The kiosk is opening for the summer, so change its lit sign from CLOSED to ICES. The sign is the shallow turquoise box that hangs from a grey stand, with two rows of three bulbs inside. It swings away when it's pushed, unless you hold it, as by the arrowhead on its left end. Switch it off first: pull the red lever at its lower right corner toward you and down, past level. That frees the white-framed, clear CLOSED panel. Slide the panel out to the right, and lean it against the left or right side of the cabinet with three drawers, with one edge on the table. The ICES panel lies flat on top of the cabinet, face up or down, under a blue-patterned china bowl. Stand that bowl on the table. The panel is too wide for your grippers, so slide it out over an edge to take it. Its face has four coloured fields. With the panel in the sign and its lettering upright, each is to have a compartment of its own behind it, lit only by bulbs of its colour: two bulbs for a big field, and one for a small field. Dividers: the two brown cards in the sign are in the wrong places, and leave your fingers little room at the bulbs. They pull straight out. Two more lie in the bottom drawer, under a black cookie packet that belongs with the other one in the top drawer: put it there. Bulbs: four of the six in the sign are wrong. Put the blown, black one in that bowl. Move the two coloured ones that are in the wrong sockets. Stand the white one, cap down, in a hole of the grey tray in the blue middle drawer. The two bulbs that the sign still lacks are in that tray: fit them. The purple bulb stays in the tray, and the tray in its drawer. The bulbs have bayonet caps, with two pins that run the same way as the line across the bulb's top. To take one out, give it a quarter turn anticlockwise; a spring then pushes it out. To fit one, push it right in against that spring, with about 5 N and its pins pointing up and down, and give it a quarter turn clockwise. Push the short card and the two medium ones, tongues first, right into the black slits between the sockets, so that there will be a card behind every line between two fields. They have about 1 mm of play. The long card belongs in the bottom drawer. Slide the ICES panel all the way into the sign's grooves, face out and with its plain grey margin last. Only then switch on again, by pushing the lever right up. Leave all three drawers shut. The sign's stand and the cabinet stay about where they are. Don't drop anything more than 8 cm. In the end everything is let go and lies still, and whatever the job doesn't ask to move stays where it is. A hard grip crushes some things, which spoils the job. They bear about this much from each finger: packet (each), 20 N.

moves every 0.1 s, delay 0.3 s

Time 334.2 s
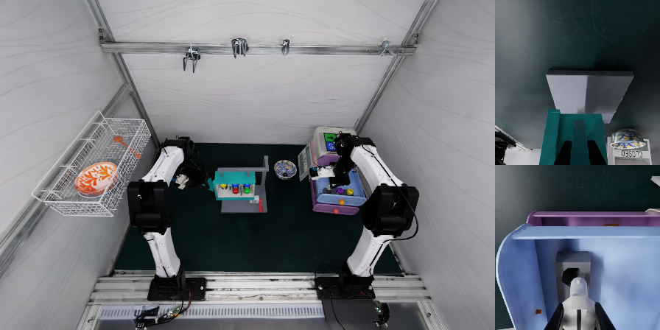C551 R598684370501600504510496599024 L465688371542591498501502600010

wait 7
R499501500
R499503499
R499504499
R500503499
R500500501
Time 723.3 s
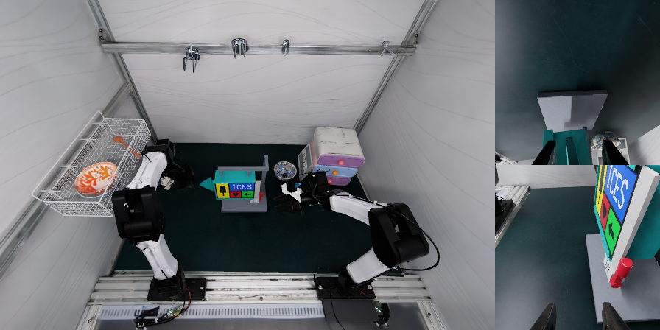C551 R534685349406534503504502600039 L450687372539591514493488599035

hold
hold
hold
hold
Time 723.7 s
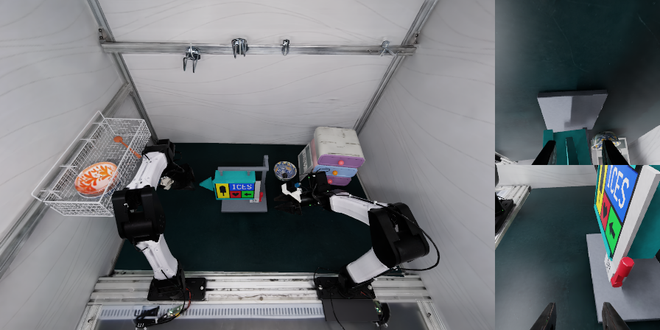C551 R534685349406535503504502600039 L450687372539591514493488599035

hold
hold
hold
hold
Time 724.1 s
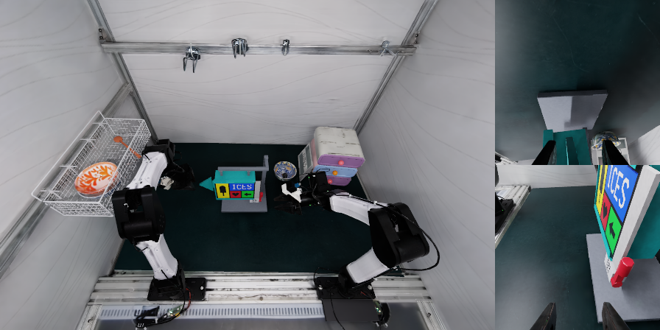C551 R534685349406535503504502600039 L450687372539591514493488599035

hold
hold
hold
hold
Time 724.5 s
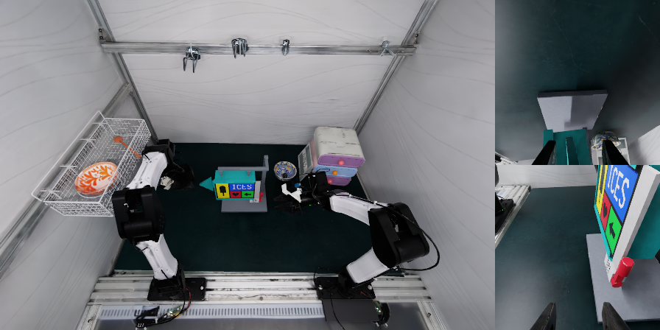C551 R534685349406535503504502600039 L450687372539591514493488599035

done
